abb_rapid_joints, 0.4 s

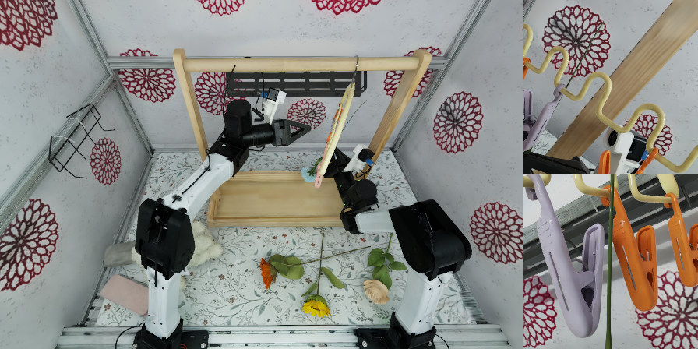R joints 14 114 51 82 -1 25, 498 -175 260, 90 25 36, 38 -84 -38, 1. L joints -24 119 109 11 54 -38, 457 -59 376, 18 -98 1, -79 -14 59, 41. Camera -59 59 798, 64 -1 -77, -1 -100 0
T_ROB_R: MoveAbsJ [14.2,114.1,50.9,81.9,-0.7,24.9], vmax, fine, tool0;
T_ROB_R: g_MoveTo 1.3;
T_ROB_L: MoveAbsJ [-24.2,119.1,109.0,11.5,54.3,-38.2], vmax, fine, tool0;
T_ROB_L: g_MoveTo 40.6;

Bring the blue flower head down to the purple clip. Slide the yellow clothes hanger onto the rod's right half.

T_ROB_R: g_MoveTo 0.0;
T_ROB_L: MoveAbsJ [-25.9,98.1,98.2,-3.8,59.3,-54.6], vmax, fine, tool0;
T_ROB_L: g_MoveTo 41.7;
